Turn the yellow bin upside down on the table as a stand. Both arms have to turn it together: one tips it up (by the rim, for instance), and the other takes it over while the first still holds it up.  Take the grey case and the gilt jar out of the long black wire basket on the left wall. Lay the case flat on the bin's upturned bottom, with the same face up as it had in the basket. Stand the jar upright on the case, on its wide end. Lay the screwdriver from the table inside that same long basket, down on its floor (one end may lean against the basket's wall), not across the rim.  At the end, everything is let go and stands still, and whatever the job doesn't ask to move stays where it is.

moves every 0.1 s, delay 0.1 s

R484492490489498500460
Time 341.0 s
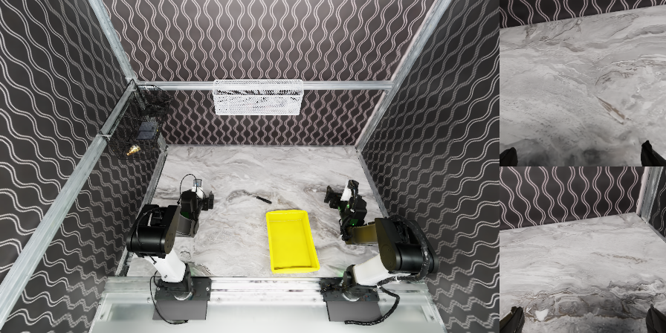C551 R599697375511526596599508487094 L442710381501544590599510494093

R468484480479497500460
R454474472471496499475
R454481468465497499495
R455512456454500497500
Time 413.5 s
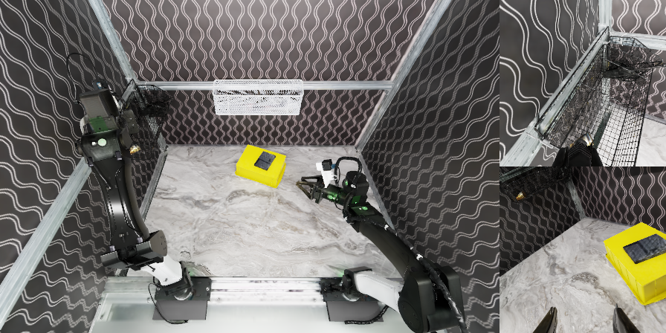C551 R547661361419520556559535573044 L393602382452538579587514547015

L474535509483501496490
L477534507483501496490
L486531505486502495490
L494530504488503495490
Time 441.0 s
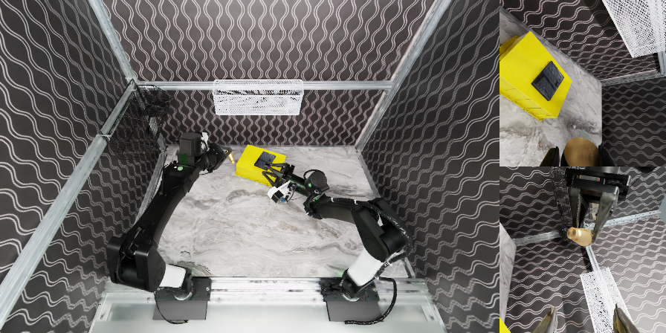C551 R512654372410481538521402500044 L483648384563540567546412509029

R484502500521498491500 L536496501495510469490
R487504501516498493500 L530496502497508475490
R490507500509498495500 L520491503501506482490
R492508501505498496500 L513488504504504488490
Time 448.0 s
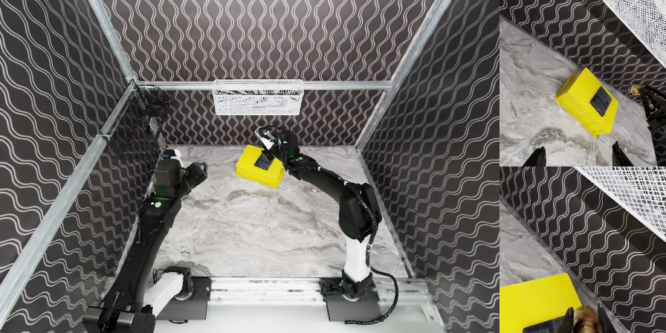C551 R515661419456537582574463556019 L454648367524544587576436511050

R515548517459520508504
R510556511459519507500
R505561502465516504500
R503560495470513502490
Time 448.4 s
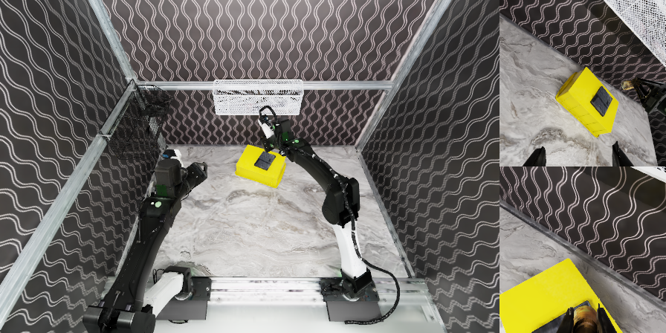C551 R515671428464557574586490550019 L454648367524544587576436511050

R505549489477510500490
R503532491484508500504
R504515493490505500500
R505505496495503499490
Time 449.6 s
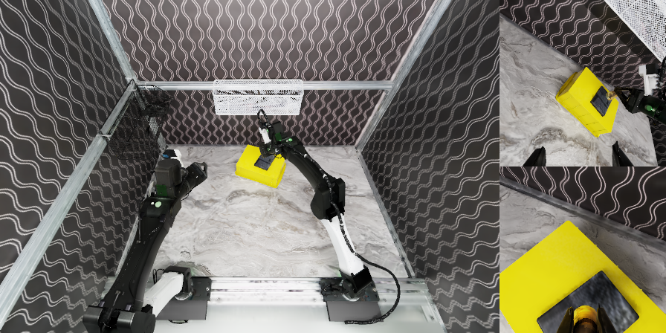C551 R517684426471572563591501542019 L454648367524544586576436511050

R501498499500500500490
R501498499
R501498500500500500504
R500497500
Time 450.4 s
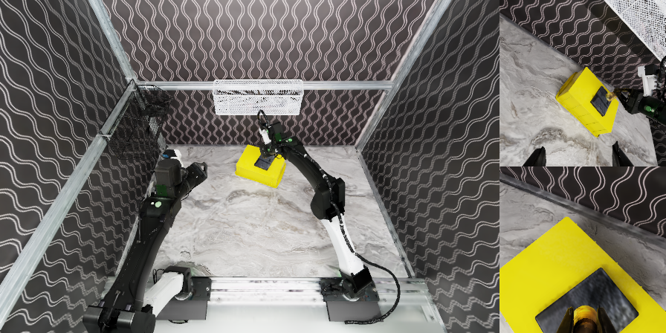C551 R517685425471573562591500542019 L454648367524544586576436511050

R500517499501500501490
R499518499
R498507503504500502504
R497502504504500502500
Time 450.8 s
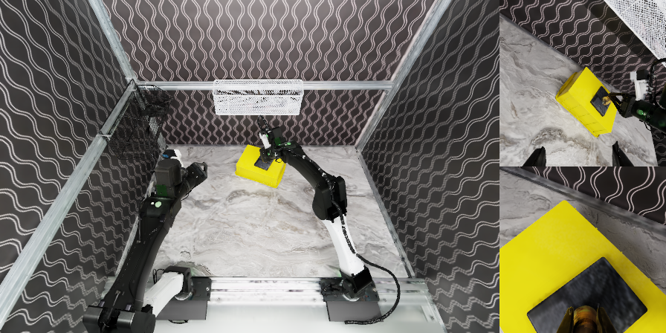C551 R518692424472574561591500542019 L455648367524544587576436511050

R498505503503500502490
R499505502
R500505501500500500504
R499506500
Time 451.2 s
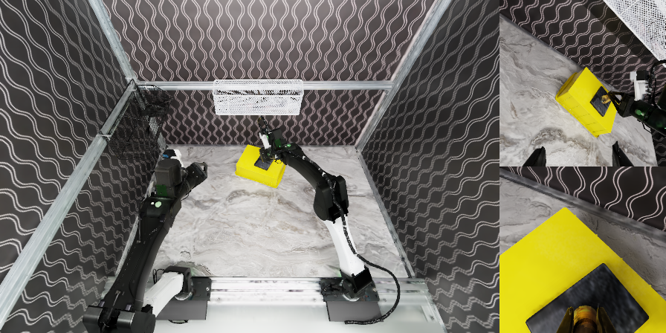C551 R517692425471572563591500542019 L455648367524544587576436511050

R499505499499500500490
R500505499
R500505500499500500504
R500506499
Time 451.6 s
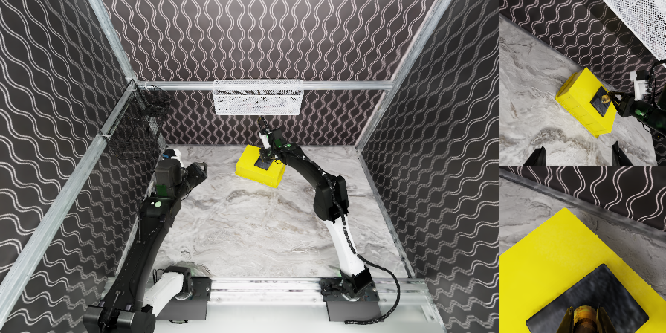C551 R517692425471572563591500542019 L455648367524544587576436511050

R500505499499500500490
R499505499
R500505499499500500504
R500505499
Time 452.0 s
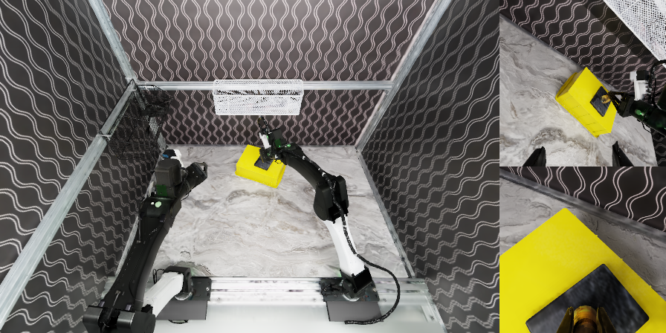C551 R517692425471571564591500541019 L455648367524544587576436511050

R500505499499500500490
R500505498
R501505498499499499504
R501505498
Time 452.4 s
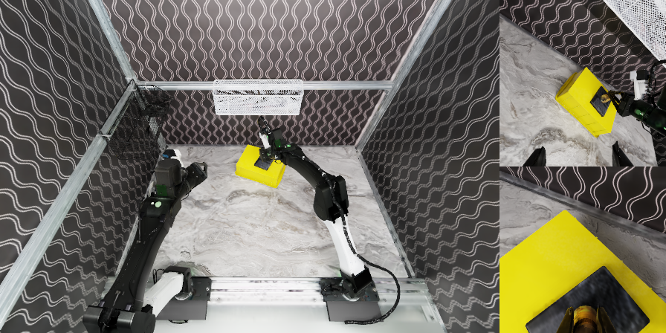C551 R517692426470571564591500541019 L455648367524544587576436511050

R501505498498499499490
R500505497498499499531
R500505497498499499532
R500503498499500499521
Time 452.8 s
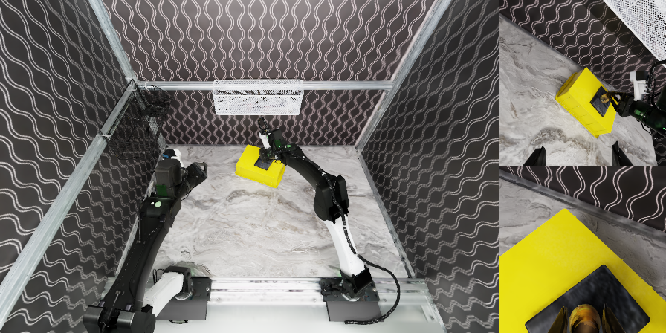C551 R517694424471573562591500541048 L455648367524544587576436511050

R499497502
R498495504
R498494504
R501486498
R504478491
R507468484
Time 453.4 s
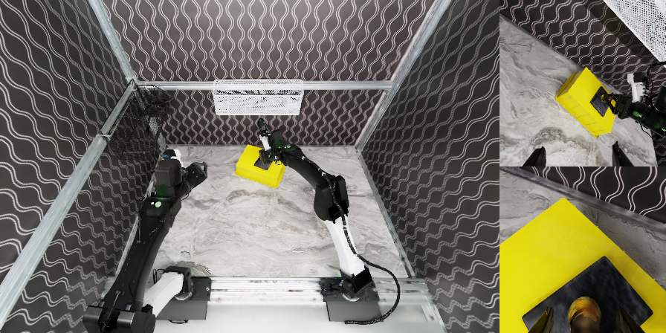C551 R518695423472574561591500541049 L455648367524544587576436511050

R510453479503500502500
R511432475506500503500
R513423470506500503500
R513428469505500503500
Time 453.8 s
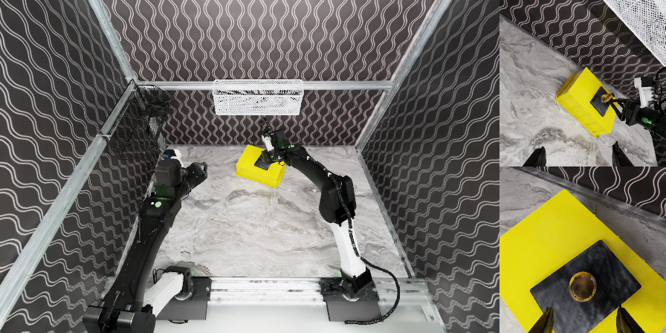C551 R521684417472574561591500541049 L455648367524544587576436511050

R512439469503500502500
R510458473
R508472477
R504483483
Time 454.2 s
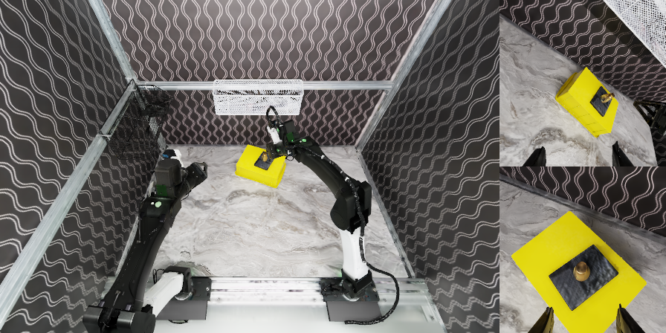C551 R525669411471571564591500541049 L455648367524544587576436511050

R502488487
R500487490
R500485492
R500484493
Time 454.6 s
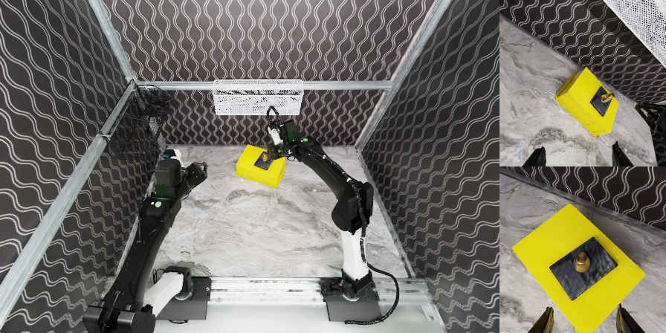C551 R525670409471573562591500541049 L455648367524544587576436511050

R500484493
R500485494
R500489496
R500495499
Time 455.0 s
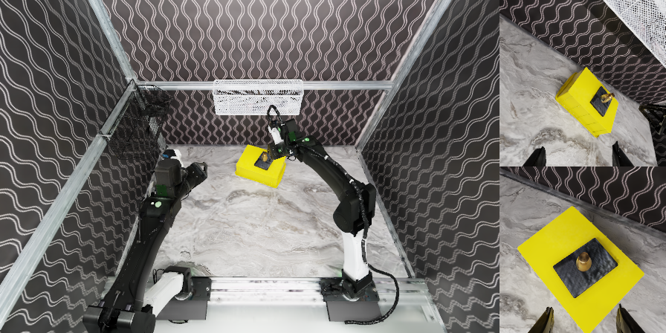C551 R525666408470572563591501542049 L455648367524544587576436511050

R501502500
R501505501
R500504501
R500503502
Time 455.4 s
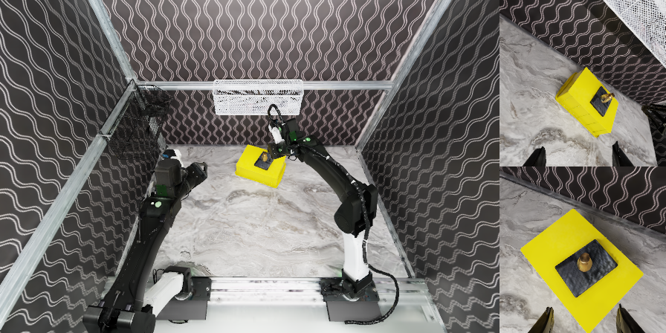C551 R525665407470571563591501542049 L455648367524544587576436511050

R500502502
R500502502
R500502502
R500501501
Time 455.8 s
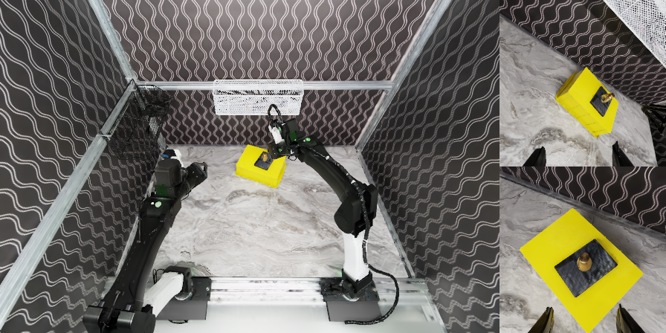C551 R525665407470571563591501542049 L455648367524544587576436511050

R500502501
R500502501
R500502501
hold
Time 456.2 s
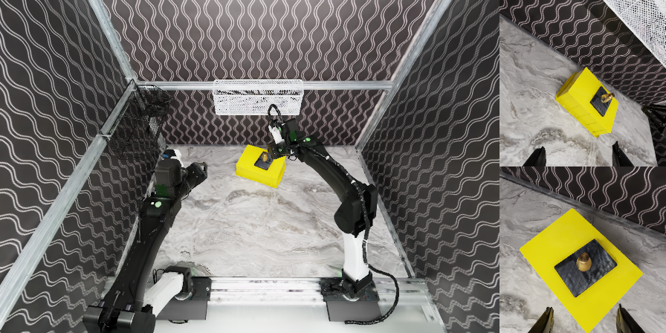C551 R525665407471571564591501541049 L455648367524544587576436511050

R500502501
hold
hold
hold
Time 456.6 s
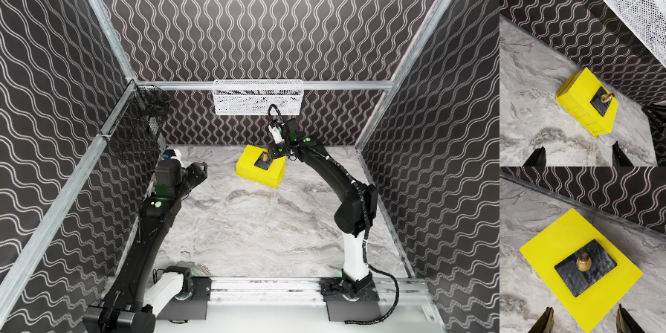C551 R525665407471571564591501541049 L455648367524544587576436511050

done
